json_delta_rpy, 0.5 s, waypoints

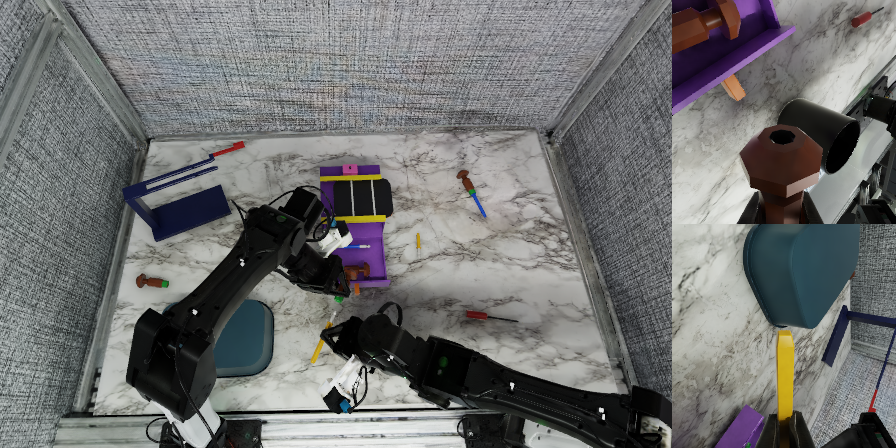R 173 62 148, 33 72 -61, 27 54 79, 7. L 261 38 142, -28 -58 -76, -31 -70 64, 21. Camera 32 49 914, 44 -1 -90, -2 -100 0

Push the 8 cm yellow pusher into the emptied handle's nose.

{"right": {"position": {"x": 8.7, "y": 0.0, "z": -1.4}, "rotation": {"roll": -0.4, "pitch": -0.2, "yaw": 0.4}, "grip": 0.00}, "left": {"position": {"x": 0.1, "y": 0.0, "z": 0.1}, "grip": 0.00}}
